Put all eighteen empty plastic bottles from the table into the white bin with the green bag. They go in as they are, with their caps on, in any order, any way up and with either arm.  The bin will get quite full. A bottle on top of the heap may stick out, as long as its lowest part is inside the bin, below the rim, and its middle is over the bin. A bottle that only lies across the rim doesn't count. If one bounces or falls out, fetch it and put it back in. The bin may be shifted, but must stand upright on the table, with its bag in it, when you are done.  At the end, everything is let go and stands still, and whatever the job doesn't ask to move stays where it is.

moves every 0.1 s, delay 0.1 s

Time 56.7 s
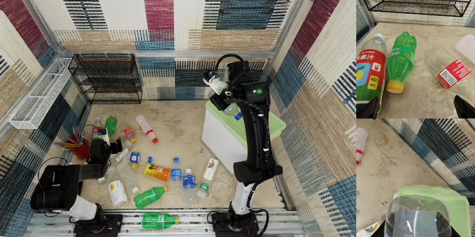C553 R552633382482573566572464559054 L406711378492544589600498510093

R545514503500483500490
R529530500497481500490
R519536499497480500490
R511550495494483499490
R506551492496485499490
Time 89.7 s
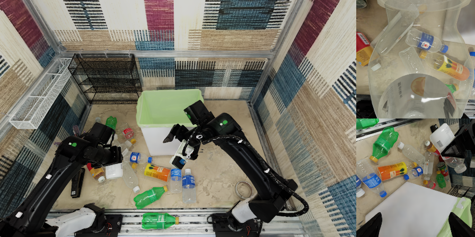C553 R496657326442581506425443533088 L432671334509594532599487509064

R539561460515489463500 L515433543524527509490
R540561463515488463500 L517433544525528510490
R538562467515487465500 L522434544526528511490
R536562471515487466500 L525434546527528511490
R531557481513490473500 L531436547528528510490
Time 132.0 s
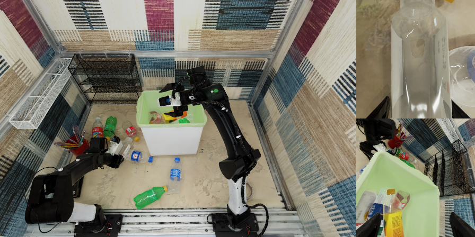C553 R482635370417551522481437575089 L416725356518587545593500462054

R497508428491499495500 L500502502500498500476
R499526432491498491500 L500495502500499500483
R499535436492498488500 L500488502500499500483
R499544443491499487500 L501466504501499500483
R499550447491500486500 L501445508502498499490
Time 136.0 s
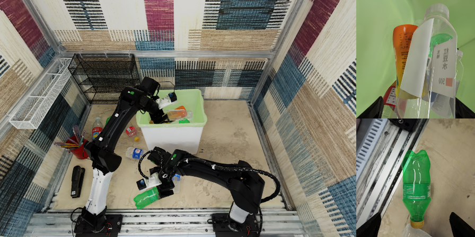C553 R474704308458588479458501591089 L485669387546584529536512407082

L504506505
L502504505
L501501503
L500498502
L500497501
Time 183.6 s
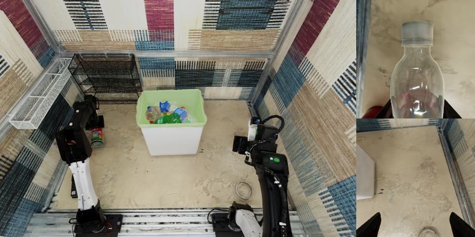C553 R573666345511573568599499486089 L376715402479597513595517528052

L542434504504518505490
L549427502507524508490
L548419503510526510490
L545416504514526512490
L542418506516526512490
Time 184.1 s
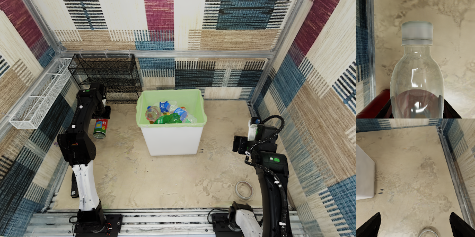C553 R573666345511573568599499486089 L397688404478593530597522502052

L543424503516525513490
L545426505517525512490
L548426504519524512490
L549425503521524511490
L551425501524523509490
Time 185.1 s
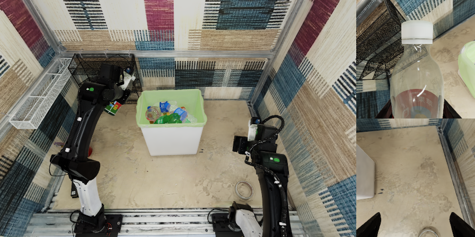C553 R573666345511573568599499486089 L441635399500562578580546463052

L576436504527523487490
L579439503526525484490
L576451504522525482490
L572461505518525482490
L563480507511525484490
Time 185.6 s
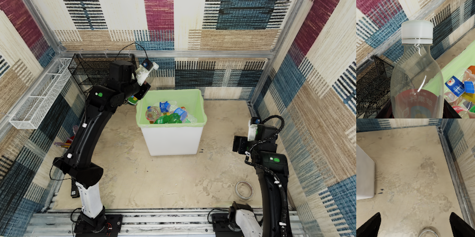C553 R573666345511573568599499486089 L468621397533541585575543450052

L558495508506526486490
L551519511499526491490
L547539514493527496490
L537554515490528501490
L527560515489527505490
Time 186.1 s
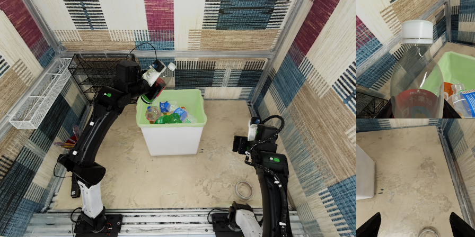C553 R573666345511573568599499486089 L485626397560540569561534428052

L514550511491523506490
L510540506493520506490
L510528501495517504490
L509520501497513502490
L507515502499509501540
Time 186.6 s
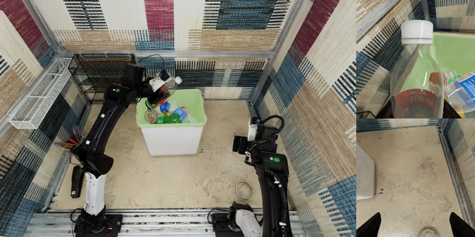C553 R573666345511573568599499486089 L487640398568551552542530414052

L505512505499506500540
L505511507500504500530
L504510508500503500500
L504509509
L504509509
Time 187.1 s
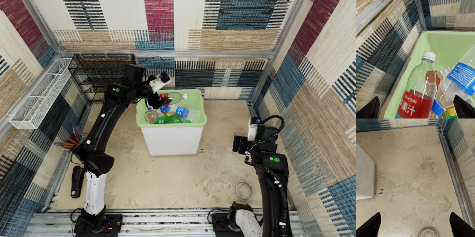C553 R573666345511573568599499486089 L487641397570552549539530413092

L504508509
L503505507
L502499504
L501495501
L501494501
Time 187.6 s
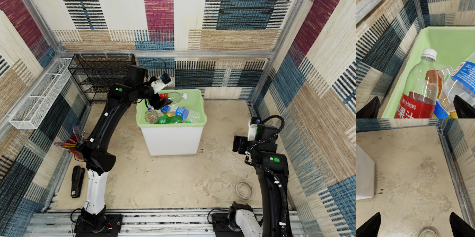C553 R573666345511573568599499486089 L488644399570553547537529412092

L500495500
L500497499
L500498499
L499498499
hold
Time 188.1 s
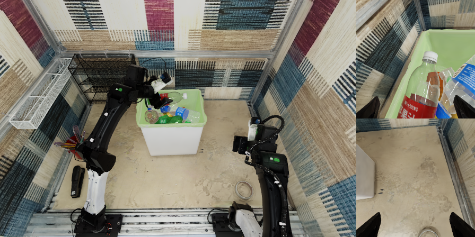C553 R573666345511573568599499486089 L488643400571552548537530412092

hold
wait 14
L494495496499498499500
L489491492498496498500
L472483481493489496500
L459476473490484494500
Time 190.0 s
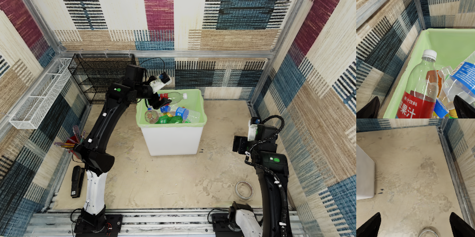C553 R573666345511573568599499486089 L485642397570553548540527412092

L446475465487477491500
L439478461484472489500
L437491460480469487500
L438500463479468485500
L437518464478467487500
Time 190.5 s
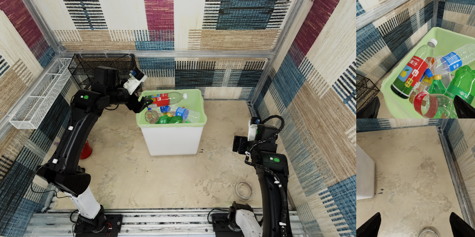C553 R573666345511573568599499486089 L460629381559553561569507428092

L437529464478466488500
L437539463481467493500
L438543463484468497500
L439550465487469501500
L439554466489470504500
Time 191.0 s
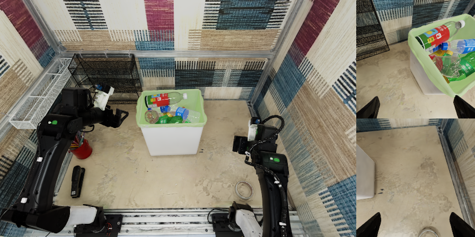C553 R573666345511573568599499486089 L433640363537562570592489462092

L439557468491470507500
L439556470493471509500
L446548475495474509500
L451542480496477509500
L464530489498483507500
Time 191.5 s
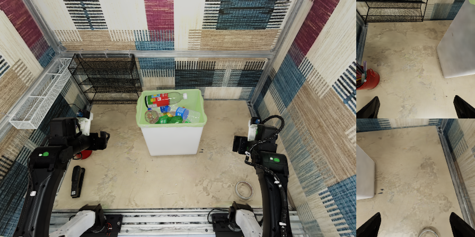C553 R573666345511573568599499486089 L411659348506570571600495496092

L474524494498488506500
L485515501499493504500
L491511504499496502500
L494508505499497501500
L495509505498498501500
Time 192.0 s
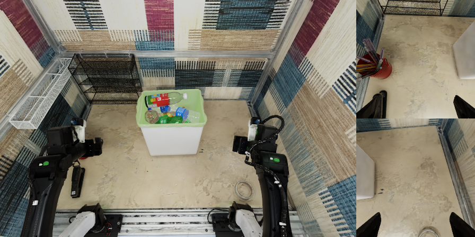C553 R573666345511573568599499486089 L406662346497570571600499505092

L496509504
L496509504
L497509504
L498507503
L499504502
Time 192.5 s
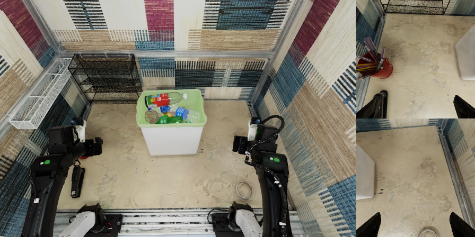C553 R573666345511573568599499486089 L405665347496572570600500506092

hold
hold
hold
hold
hold
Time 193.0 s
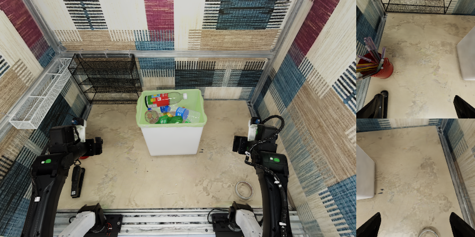C553 R573666345511573568599499486089 L404665347495571570600501506092

hold
hold
hold
hold
hold
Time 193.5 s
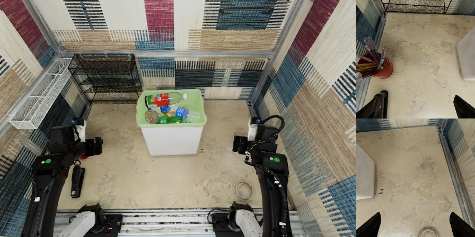C553 R573666345511573568599499486089 L404665347495572570600500506092

hold
hold
hold
hold
hold
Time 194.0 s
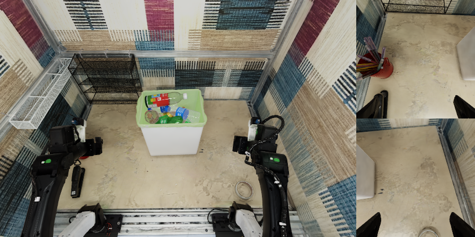C553 R573666345511573568599499486089 L404665347495572570600500506092

done
